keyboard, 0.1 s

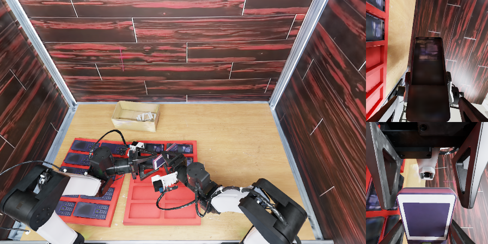R -76 718 402, -71 14 69, 1 -98 20, 53. L -117 713 386, 99 4 16, 0 -98 20, 75. Camera 879, -1 77 63, 100 1 0

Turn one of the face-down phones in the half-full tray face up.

R> x40 L> a14 f1 s1 q1
